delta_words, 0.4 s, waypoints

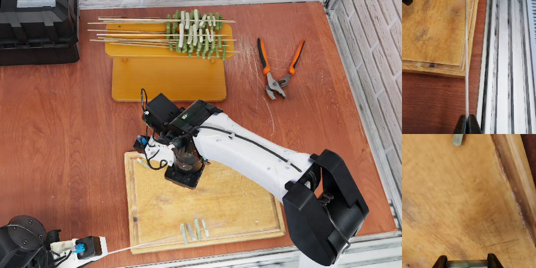R 50 804 259, 2 100 -2, 36 1 93, 34. L -130 762 76, 68 71 19, 26 1 -96, 1. Camera 872, 9 91 40, 99 -10 0

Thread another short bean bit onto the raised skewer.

R right 82 up 34 away 45 ccw 37 tipleft 1 close 3 L left 3 down 5 away 12 ccw 16 close 1
